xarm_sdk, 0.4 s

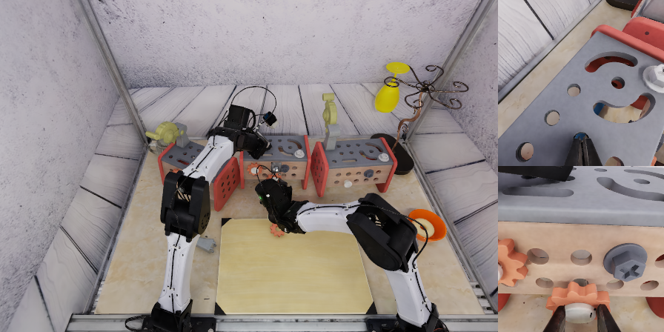R 442 29 92, 92 -1 -38, -1 -100 0, 26. L 542 51 170, 44 -65 -62, -82 -57 1, 0. Camera -125 94 848, 65 2 -76, 1 -100 -2
right.set_servo_cartesian([442.1, 28.8, 92.5, -179.9, -67.7, -0.7])
right.set_gripper_position(235)
left.set_servo_cartesian([542.0, 50.9, 169.9, 179.4, -51.4, -54.9])
left.set_gripper_position(0)

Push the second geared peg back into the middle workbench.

right.set_servo_cartesian([450.4, 28.1, 91.0, -179.7, -67.1, -0.7])
right.set_gripper_position(94)
left.set_servo_cartesian([535.1, 51.6, 148.3, 175.4, -47.4, -51.9])
